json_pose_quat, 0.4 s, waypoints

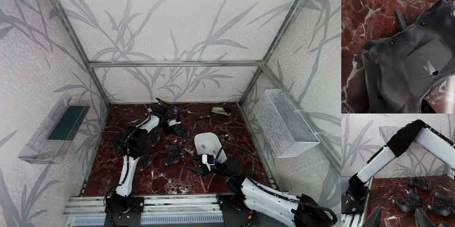R 144 -30 241, 18 98 8, 98 -19 4, 40. L 467 37 21, 11 -56 -82, -98 -22 2, 53. Camera -82 64 912, 62 -2 -79, -2 -100 0
{"right": {"position": [0.144, -0.030, 0.241], "rotation": [0.460, -0.513, -0.442, -0.574], "gripper": 0.040}, "left": {"position": [0.467, 0.037, 0.021], "rotation": [0.193, 0.746, -0.596, 0.226], "gripper": 0.053}}

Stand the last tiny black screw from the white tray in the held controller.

{"left": {"position": [0.465, 0.037, 0.018], "rotation": [0.193, 0.748, -0.595, 0.221], "gripper": 0.072}}
